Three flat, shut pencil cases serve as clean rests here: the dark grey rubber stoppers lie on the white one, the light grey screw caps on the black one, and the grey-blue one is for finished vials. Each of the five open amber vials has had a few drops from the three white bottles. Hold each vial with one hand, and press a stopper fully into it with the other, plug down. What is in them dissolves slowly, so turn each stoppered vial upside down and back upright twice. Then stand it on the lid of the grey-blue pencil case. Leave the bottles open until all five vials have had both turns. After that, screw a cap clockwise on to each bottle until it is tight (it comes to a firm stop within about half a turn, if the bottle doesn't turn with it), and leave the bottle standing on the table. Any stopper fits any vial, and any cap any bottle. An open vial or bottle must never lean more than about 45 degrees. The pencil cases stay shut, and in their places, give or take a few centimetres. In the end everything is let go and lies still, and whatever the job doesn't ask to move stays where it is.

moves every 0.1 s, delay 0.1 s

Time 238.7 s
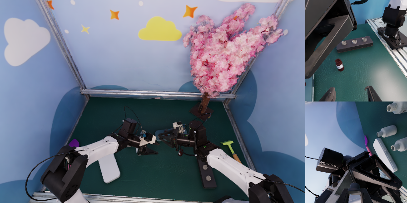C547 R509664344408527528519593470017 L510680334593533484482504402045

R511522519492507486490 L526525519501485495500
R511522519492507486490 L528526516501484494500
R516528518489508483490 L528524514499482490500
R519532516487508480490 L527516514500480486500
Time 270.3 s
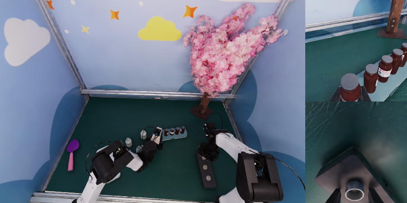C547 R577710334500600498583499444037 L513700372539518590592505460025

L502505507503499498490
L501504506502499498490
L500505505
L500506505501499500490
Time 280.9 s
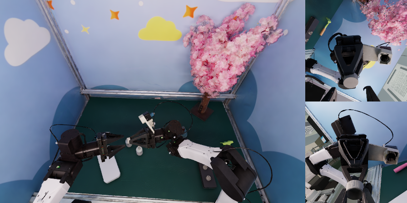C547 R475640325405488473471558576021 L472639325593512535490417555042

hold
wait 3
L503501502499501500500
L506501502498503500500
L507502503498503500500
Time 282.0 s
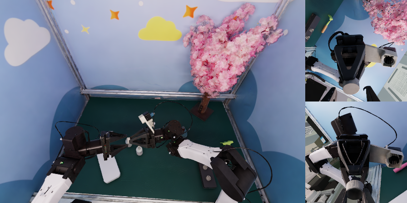C547 R475640326404488473471558576021 L475639326595513529493418557042

hold
hold
hold
hold
L500501500499500500460
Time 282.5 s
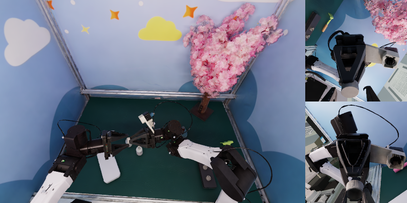C547 R475640326404488473471558576021 L476639326595513529494418558042

L500501500499500500460
L500500500500500500479
L500500500500500500479
L500500500500500500479
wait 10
R501501499500499500531
R501501499500500500531
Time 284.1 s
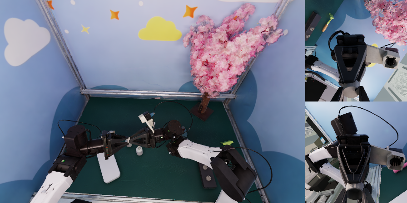C547 R475640326404488473471558576026 L476639326595513529494419558022

R501501500500500500525
hold
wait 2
R514503506 L494498499
R528505511499502501500 L488496499
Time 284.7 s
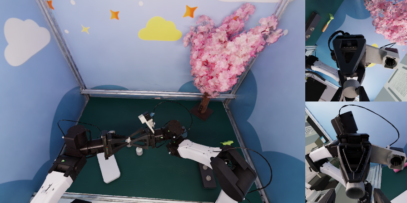C547 R475640325405488473471558576051 L476639326595513529494419558022

R534505512 L486496498
R522502514497507503500 L480491502498501501490
R507498509496510505500 L477487505497502501490
R488501508494515505500 L481492513491501503490
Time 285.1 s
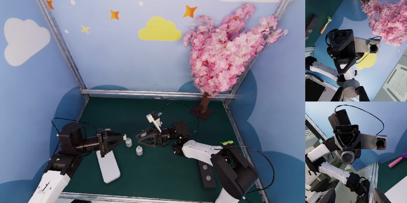C547 R483645330403488478475562574051 L471635329594513532492418557022

R476505511492521505500 L490505516486501505490
R470511514491526502500 L502522517479499507490
R470520518491529499500 L508533518476497509490
R475530522492532495500 L511540517475495512490
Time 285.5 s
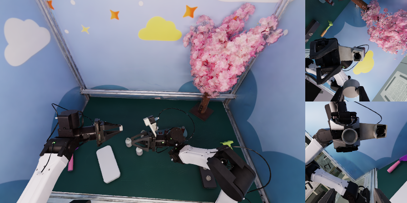C547 R475648329402484492483568571051 L468634337592522532495425566022

R479535523494533493500 L510542518476493515490
R485540521496533489500 L509544517476492517490
R489542519498532487500 L508545515476491518490
R495543517500531485500 L507547512476491519490
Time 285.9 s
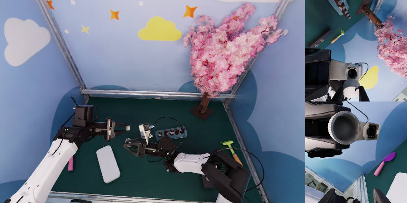C547 R467658331402492518507574567051 L474644344587541529502439579022

R500544515501530484500 L505548509477491521490
R505545512503529482500 L504549506478492522490
R509544510505528481500 L503549503478492523490
R514542507507527480500 L501549500479492524490
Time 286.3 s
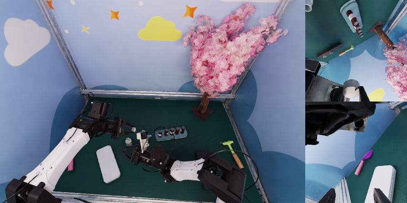C547 R465673330410510543537571560051 L479657349573564524509456589022

R518540506508526479500 L499548497480493526490
R523537504509525478500 L497547494482494527490
R525534504510524478500 L495546492483494528490
R529532502512522478500 L493545489484495529490
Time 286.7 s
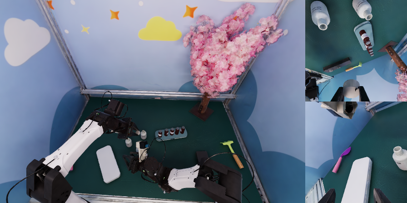C547 R468683328422523559559559555051 L482667350558580518514469594022

R531530501512521477500 L491544488485495530490
R534526500513521477500 L490542486486496530490
R534521499514520477500 L488540485487497531490
R536518498516519477500 L486538484488498531490
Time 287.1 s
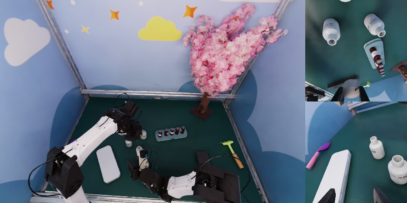C547 R474692325439532572578539549051 L485678350536592512519480596022

R538516498516519476500 L484536484490499530490
R537513500516518477500 L482539484491499525490
R535510502516516479500 L481542485492498521490
R526512513513513484500 L481532487493498515490
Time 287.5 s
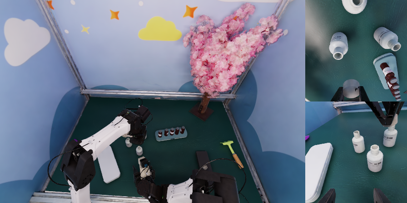C547 R482697321456533583590515541051 L486687349515598509524488596022

R517513521510510488500 L482524488494498511490
R509509521507508493500 L485516489495498508490
R503502521505506498500 L486512489495499507490
R498495519505505502500 L487512488494499507490
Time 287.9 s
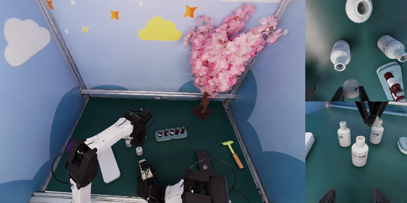C547 R487704324466533588593498536051 L485691349509599509523489597022

R495494518504504504500 L487511487494499506490
R495495516503503503500 L488510487494499506490
R495495514503502503500 L491508489494500505490
R494495513502501503500 L494504493496500503490
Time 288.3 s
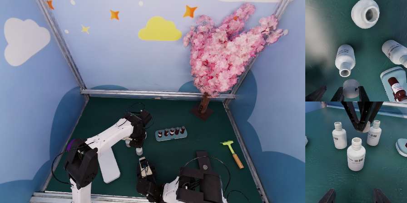C547 R487705328469532590594497534051 L482694347504600506523493597022

R494497513502501503500 L497502496
R494497512502501503500
R494496510502501503500
R495494507501501503500
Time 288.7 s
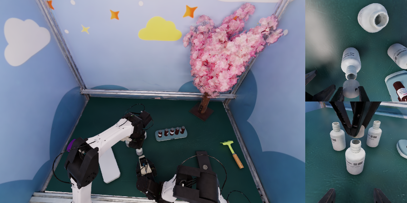C547 R486707330469531590594496533051 L481694346503600504523496597022

R496493506501501504500
R497493505501501503500
R498493505501501503500
R498493505501501503500
R498494504501501503500
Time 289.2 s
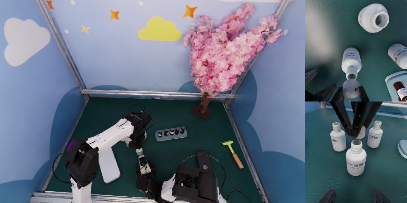C547 R486707331469531590594497533051 L481694346503600504523496597022

R498495503
R498497501
R499498501
hold
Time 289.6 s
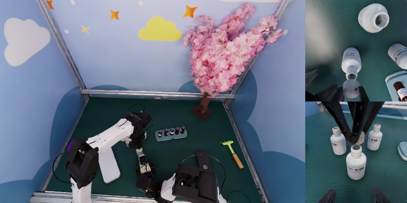C547 R485705332469529590594499533051 L481694346503600504523496597022

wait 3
L501501501
L500503501
L501505501499500500490
L501506501
L501508501498500501490
L501508501
L501506501
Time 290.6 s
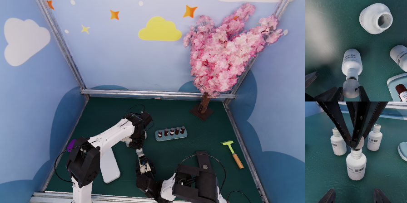C547 R485705332469529590595499533051 L481696345501600502523498597022

L501505501499500500490
L501506501
L502507501498500501490
L502508501
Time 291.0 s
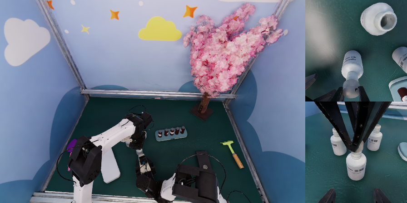C547 R485705332469529590595499533051 L481698345500600500523500597022

L501508501
L500505500
L500505500
L501505500
L501505500
L500505500
L500505500
L500505500
L501505499
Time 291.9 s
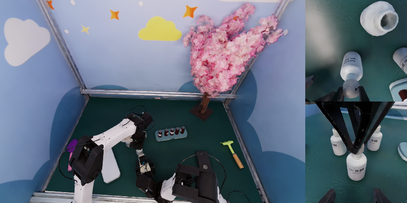C547 R485705332469529590595499533051 L481699346500600500523500597022

L500505499
L500505499
L499505499
L500505499
L500505499
R498503506 L499504495494501500490
R496506512 L497503492490502499490
R494510517 L496503495487502498490
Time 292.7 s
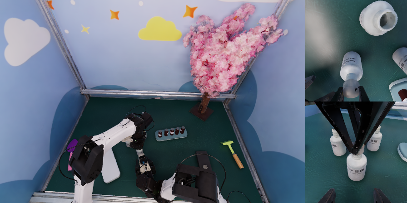C547 R485705333470529591595499532051 L481699346500600500523500597022

R493514517500498501500 L494502497485501497490
R491514515 L494501499485501497490
R490511515500497502500 L493501499485501497490
R488508514500497503500 L493501499486501497490
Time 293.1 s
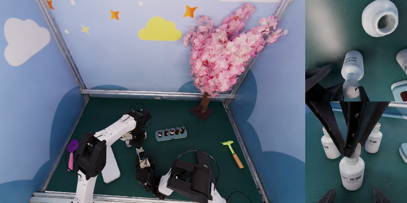C547 R484709340471530591595498531051 L481699347505599486524512596022

R489507513500498502500 L493501499486501497490
R492506507500498502500 L494501498490501498490
R493507506 L494502500491501499490
R494507505 L494502501492501499490
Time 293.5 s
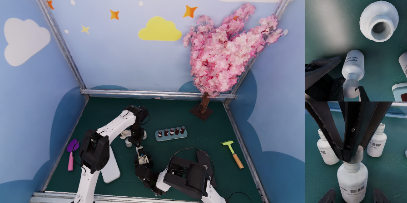C547 R482710344471529591595499531051 L481698348508597478524520595022

R493507507 L494502503492501500490
R495506504 L494502502494501500490
R495506504 L495503502496501500490
R495506504 L496504502497501501490
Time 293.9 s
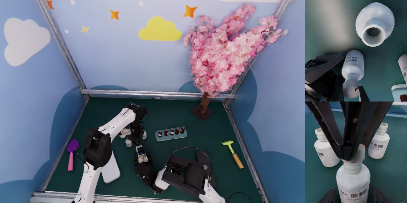C547 R481711346471529591595500531051 L480698350510596473524524594022

R495507506 L496504504497500501490
R495507505 L496504505
R496506502 L496504503
R496505500 L497504500
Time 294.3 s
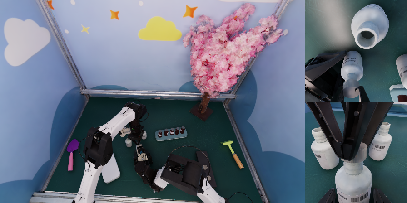C547 R481712348471529591595500531051 L480698352510595472524525594022

R497503499 L498504498
R497503499 L498504497
R498503499 L498504498
R498503499 L498504498
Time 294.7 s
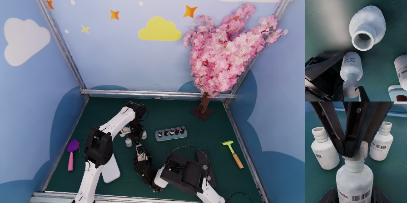C547 R480712348470529591595500531051 L480699352510595472524525594022

R498503499 L498504498
R499502499 L498504498
L498504498
L498504498
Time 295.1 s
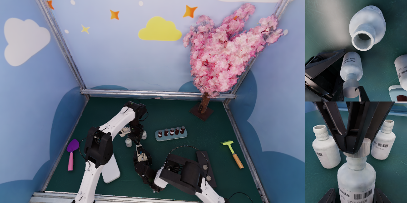C547 R480713348469529590595500532051 L480699352510595471524525594022

L498504498
L498504498
L498504498
R501501500500500499460 L498504498
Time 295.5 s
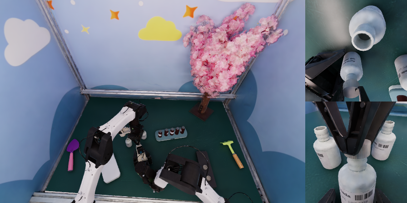C547 R480713348469529590595501533051 L480699352510595471524525594022

R501501500500500499460 L498504498
R500501500500499500464 L498504498
R499501499500499500464 L499504498
R499501499500499500464 L499504498
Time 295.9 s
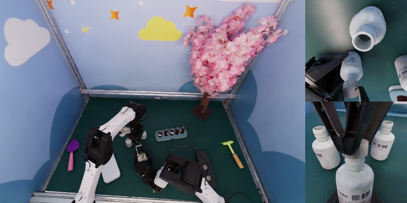C547 R480713348469529591595500532037 L479699352510595471524526594022

L499506497
L499509496
L499510496
L499510496501522493490
L499510497504545487490
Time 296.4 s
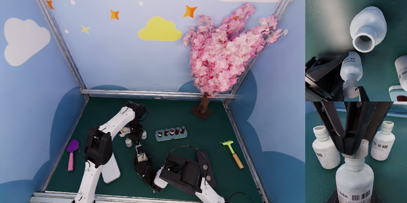C547 R480713348469528591595499532037 L479699352511595471526525593022

L499510497506564482490
L499510498507574479490
L499510498508579478490
L499510498509581477490
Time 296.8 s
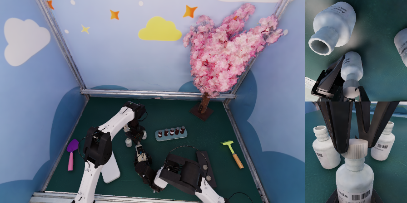C547 R480713348469528591595499532037 L479699351512595470574512566022

L499510498509582477490
L499508499509582476490
L499507500509582476490
L500506500510582476490
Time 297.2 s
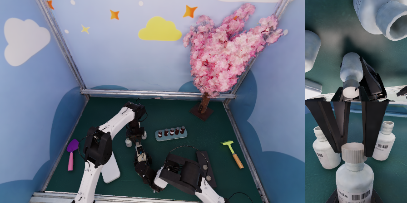C547 R480713348469528591595500532037 L479699351511594469599487496022

L500506500507560483490
L500506500504538490490
L501506500502521495490
L501506500501511498490
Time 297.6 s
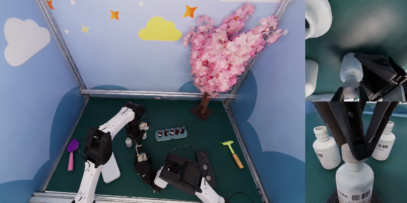C547 R480713348469528591595501532037 L479699351511594469578472444022

L501506500501507499490
L501506500500505500490
L501506500500503500490
L501506500
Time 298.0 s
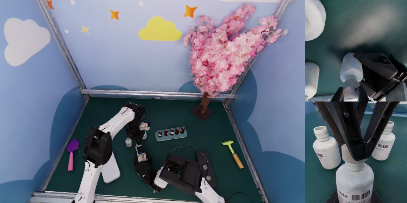C547 R480713348469528591595501532037 L479699351511594469575472440022

L501506500
L501506500
L501506500
L501506500
L501506500
L500504500
L500502501
L500502501503524494490
L500502501505546487490
L500502501508565481490
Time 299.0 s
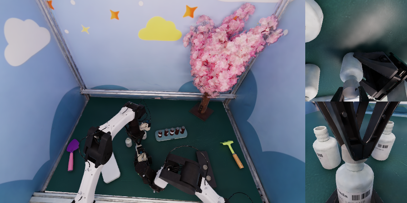C547 R480713348469528591595501532037 L479699351510594468564469430022

L500502501509575478490
L501502501507558483490
L501502500505542488490
L500501500504529492490
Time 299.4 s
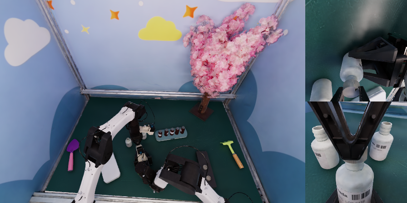C547 R481713348470528591595498532037 L479699351510594468525467409022

L500501500503522494490
L500501500502517496490
L500501500502514497490
L501501500502512497490
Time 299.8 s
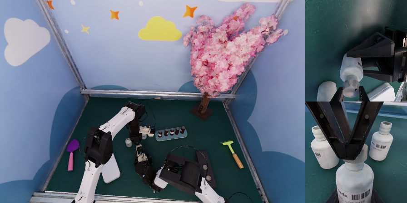C547 R481713348470528591595498531037 L479700351509594468512467406022

L501501500501510498490
L501501500501508498490
L501501500501507499490
L501501500501504499490
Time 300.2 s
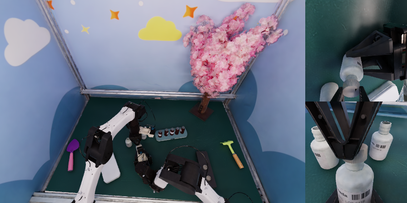C547 R481713348470528591595499531037 L479700351509594468506467406022

L501501500501503500490
hold
hold
L501501500502519495490
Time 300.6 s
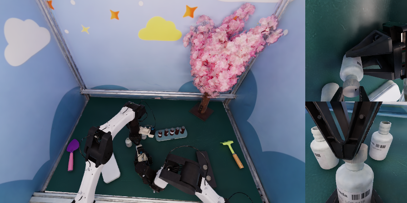C547 R481713348470528591595499531037 L479700351509594468504468405022

L501501499504536489490
L500501499506550485490
L501500499507559482490
L501500499505546486490
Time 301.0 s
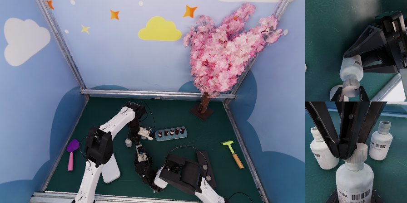C547 R481713348470528591595500531037 L479700351509595469476471407022

L501500498503532490490
L501500498501517495490
L501500497500509497490
L501499497500504499490
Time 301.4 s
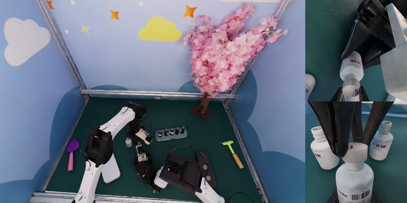C547 R481713348470528591595500531037 L478700352508595470446479419022

L501499497
L501500497
L501499497
L501499497
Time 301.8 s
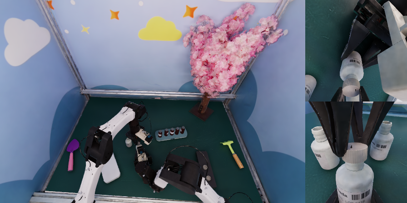C547 R480713348470528591595500531037 L478700352508595470444479420022

L501499497
L501500497
L501499497
L501500497
R500500500500500499518 L501499497
R500500500500500499518 L501499497
R501500500500500499516 L501499497
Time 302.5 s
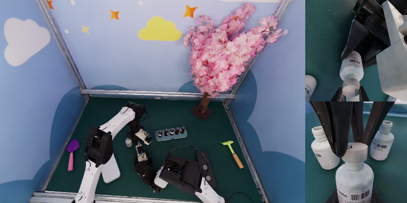C547 R478714347465531588593500537053 L478700351507595469439480423022

R508495506503506500500 L501500499499495501490
R509495506503507501500 L501500499499492501490
R509495506503507501500 L501500499499490501490
R513487496503507501500 L501500500499489502490
